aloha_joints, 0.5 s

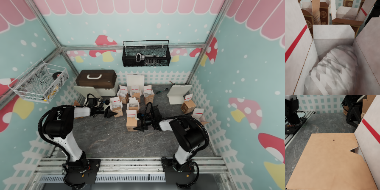R joints 25 101 35 27 -59 -31, 252 -21 73, -3 94 -33, 100 1 -5, 69. L joints 0 112 54 3 67 49, 381 153 63, 23 -91 -34, -96 -27 7, 69. Camera -55 -76 795, 63 0 -77, 0 -100 0
[0.001, 1.955, 0.947, 0.052, 1.162, 0.850, 0.74, 0.440, 1.761, 0.619, 0.476, -1.032, -0.543, 0.74]

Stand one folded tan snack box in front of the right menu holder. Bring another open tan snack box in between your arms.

[0.002, 1.900, 0.951, 0.044, 1.173, 0.840, 0.67, 0.441, 1.715, 0.621, 0.455, -1.039, -0.545, 0.63]
